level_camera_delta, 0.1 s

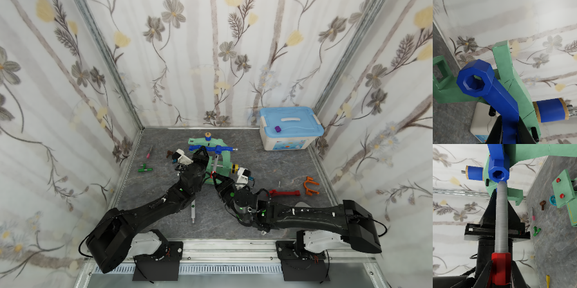R -3 622 338, -57 11 81, 15 99 -2, 18. L -60 623 476, 13 1 99, 23 -97 -2, 14. Camera 897, 0 78 63, 100 0 0

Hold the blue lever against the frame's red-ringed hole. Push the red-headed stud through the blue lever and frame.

R504496508500498499486 L500500500500500500486
